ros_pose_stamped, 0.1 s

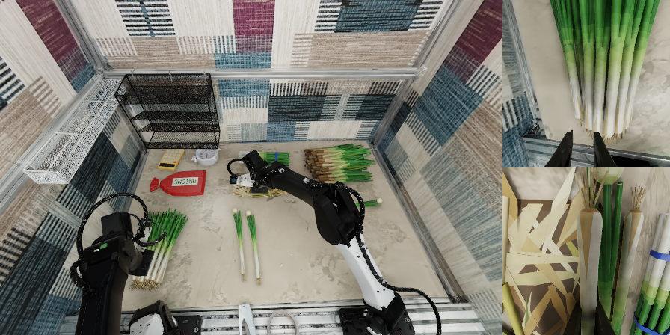R 499 17 28, 51 10 -85, 86 -3 51, 13. L 162 394 109, 19 25 -95, -12 -95 -28, 21. Camera -45 51 798, 63 -1 -78, -4 -100 -1
right_pose: {position: {x: 0.4988, y: 0.0166, z: 0.0275}, orientation: {x: 0.683, y: 0.678, z: 0.224, w: 0.149}}
right_gripper: {position: 0.0128}
left_pose: {position: {x: 0.1621, y: 0.3938, z: 0.1091}, orientation: {x: -0.984, y: 0.075, z: -0.085, w: 0.134}}
left_gripper: {position: 0.0210}

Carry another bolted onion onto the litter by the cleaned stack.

right_pose: {position: {x: 0.5007, y: 0.0166, z: 0.0292}, orientation: {x: 0.686, y: 0.675, z: 0.226, w: 0.151}}
right_gripper: {position: 0.0103}
left_pose: {position: {x: 0.1621, y: 0.3938, z: 0.1090}, orientation: {x: -0.985, y: 0.075, z: -0.084, w: 0.134}}
left_gripper: {position: 0.0218}
